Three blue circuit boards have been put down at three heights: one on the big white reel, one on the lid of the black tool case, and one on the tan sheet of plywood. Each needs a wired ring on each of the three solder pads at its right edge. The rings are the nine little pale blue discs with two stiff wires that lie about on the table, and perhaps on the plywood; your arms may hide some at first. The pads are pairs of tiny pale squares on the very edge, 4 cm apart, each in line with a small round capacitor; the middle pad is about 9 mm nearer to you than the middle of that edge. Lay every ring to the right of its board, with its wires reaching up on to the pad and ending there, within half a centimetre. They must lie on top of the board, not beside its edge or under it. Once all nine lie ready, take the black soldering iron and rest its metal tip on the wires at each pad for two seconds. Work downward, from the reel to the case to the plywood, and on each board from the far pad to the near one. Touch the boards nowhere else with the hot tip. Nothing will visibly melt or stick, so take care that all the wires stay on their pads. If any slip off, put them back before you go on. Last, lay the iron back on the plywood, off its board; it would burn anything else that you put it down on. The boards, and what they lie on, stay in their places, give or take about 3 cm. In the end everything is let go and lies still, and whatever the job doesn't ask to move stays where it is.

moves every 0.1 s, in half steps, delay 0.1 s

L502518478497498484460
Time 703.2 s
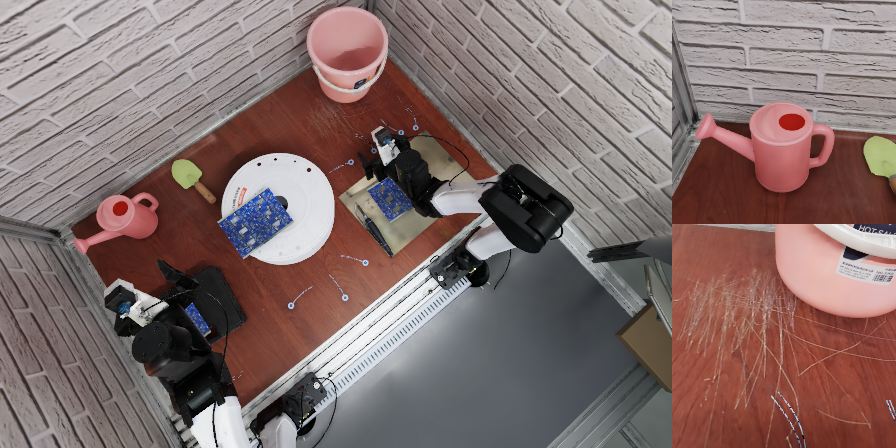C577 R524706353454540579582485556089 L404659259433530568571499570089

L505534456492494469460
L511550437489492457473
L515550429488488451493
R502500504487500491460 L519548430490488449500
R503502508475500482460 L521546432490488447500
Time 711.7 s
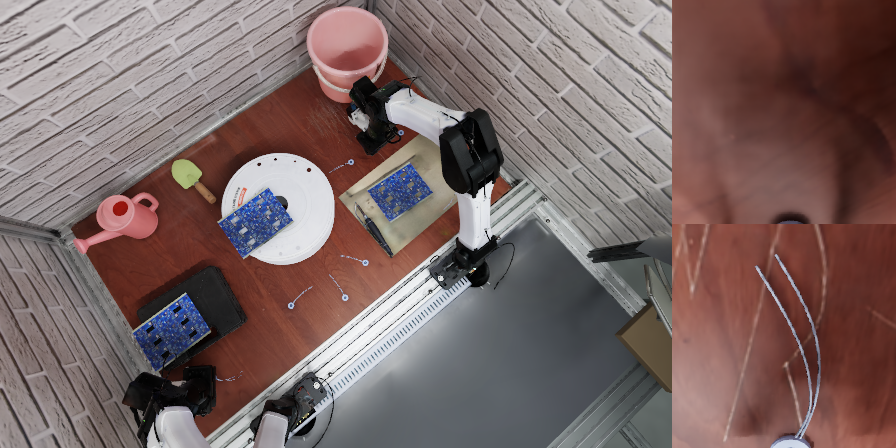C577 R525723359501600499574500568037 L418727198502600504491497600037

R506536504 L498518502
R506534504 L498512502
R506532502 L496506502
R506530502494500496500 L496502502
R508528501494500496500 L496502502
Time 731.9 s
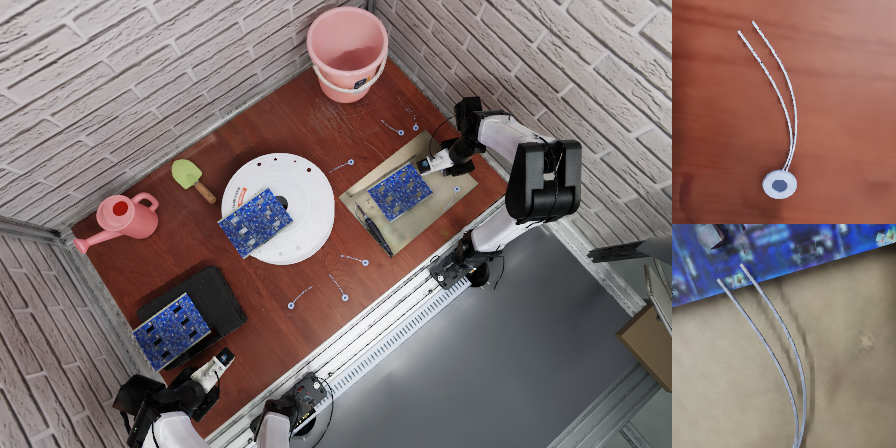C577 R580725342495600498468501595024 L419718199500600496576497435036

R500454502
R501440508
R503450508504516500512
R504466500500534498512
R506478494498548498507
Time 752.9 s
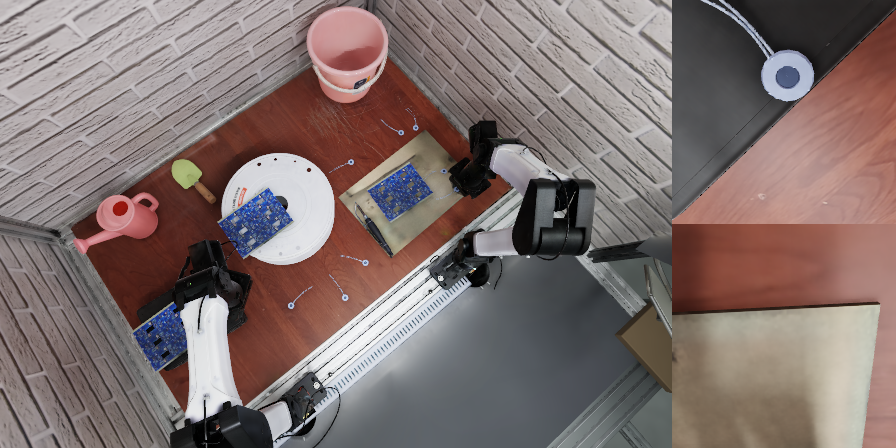C577 R588725330498600498562500422016 L439709250501600495526505597036

L516486503508544499500
L516486505508542499500
L511484507508532501500
L505484508508522501500
L500484506508514503500
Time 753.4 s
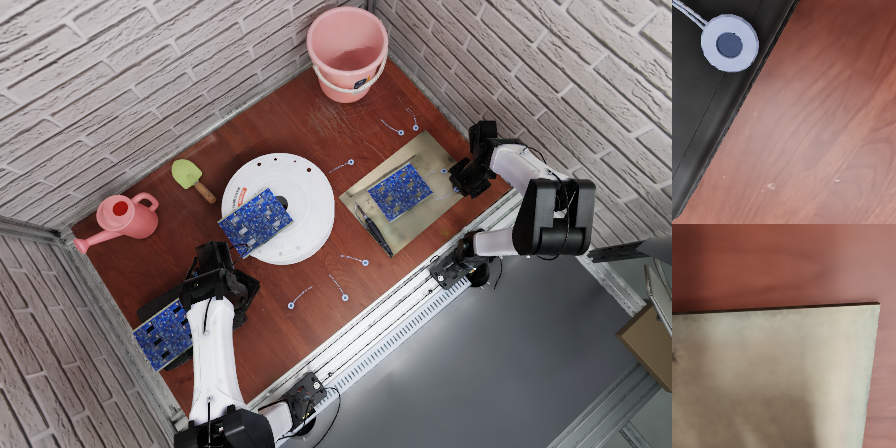C577 R588725330498600498562500422016 L442709250502600494545505589036

L500484506508508503500
L500484506508506503500
L500484506508506503500
L498486506508506503500
L498492504504504502500
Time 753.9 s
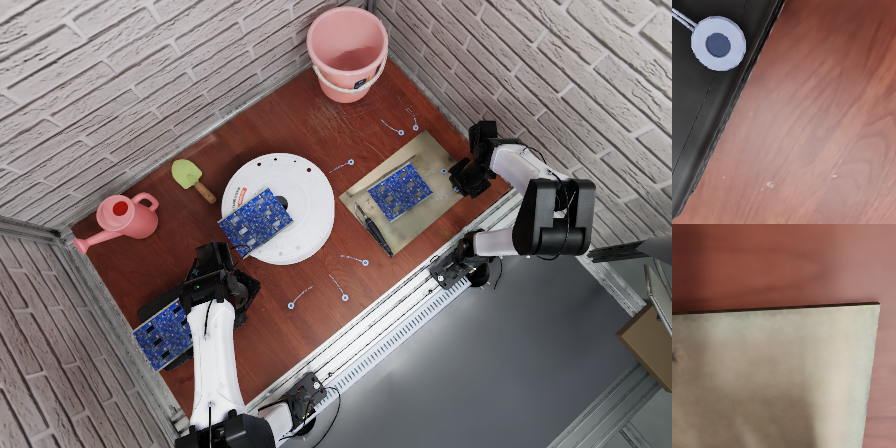C577 R588725330498600498562500422016 L442708250501600496549503587036

hold
hold
hold
R500500500500500500514 L508502499500516498500
R500500500500500500508 L516504497500532498500
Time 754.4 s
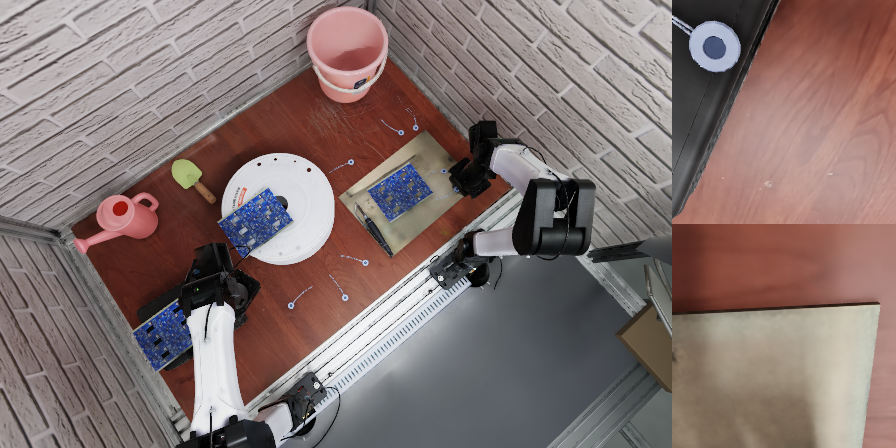C577 R588725330498600498562500422018 L442707250501600498551502586036

L522504496500544498500
L526502494500552498500
R500484500 L524498496502554496500
R500468502 L524498496502556496500
R502456504 L524500496502556496500
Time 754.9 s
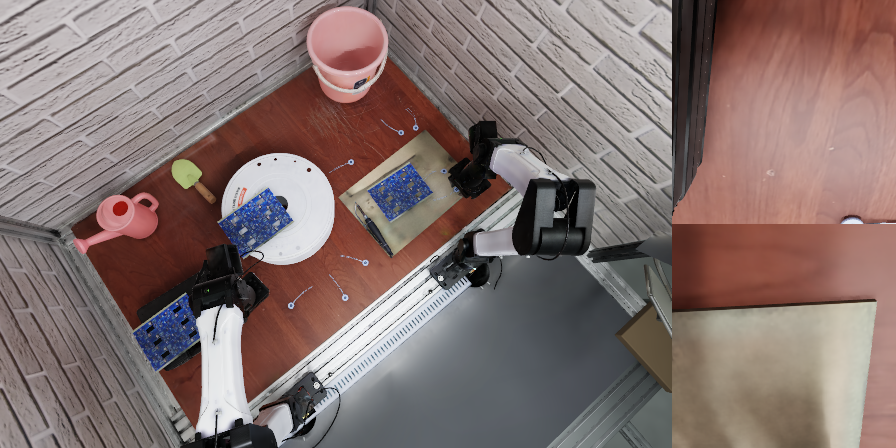C577 R588725329498600496562499422024 L447708249501600496572502569036

R503444512 L526500498502556496500
R501438510506492500512 L526500498502556496500
R496438504504482500512 L526500498502556496500
R496438502504476500507 L526500498502558496500
R494438500504472500500 L528500498502558496500
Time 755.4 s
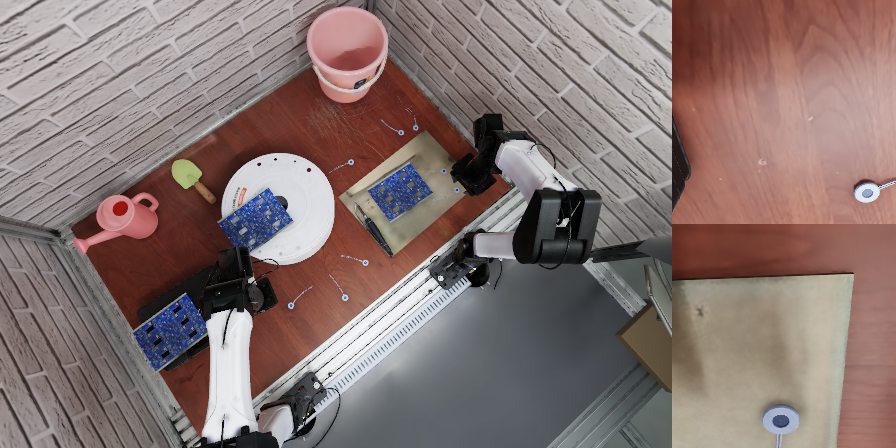C577 R588717329497600496565499424035 L451708248501600495592501540036

R498454500504434500500 L526500498502558496500
R498468502504398500500 L526502498502556496500
R500480502502368500500 L526502496504556496500
R501484508504352500500 L526504498504556496500
R501484512506344502500 L526504498504558496500
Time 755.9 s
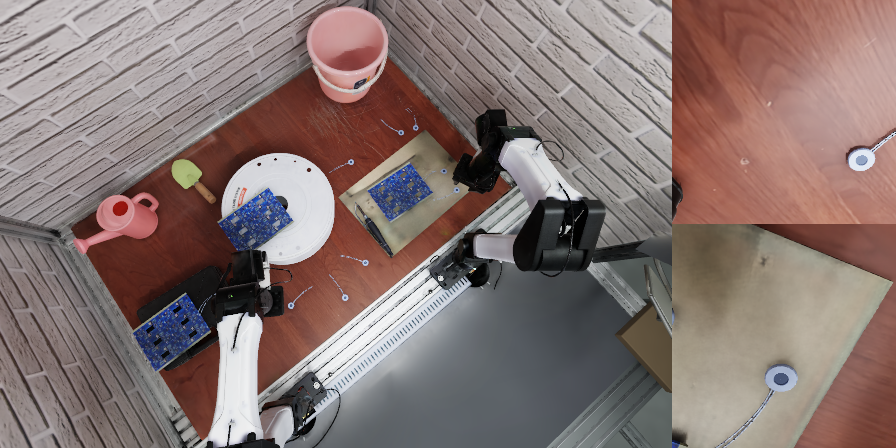C577 R587712328499600494593499462036 L456709247500600494600500505036

R501484516508340501500 L526506500504558496500
R501484516508338501500 L528506500502556494500
R501484516508338501500 L528506500502556494500
R501484516508338501500 L528506500504556494500
R499484516508336501500 L530508498504558494500
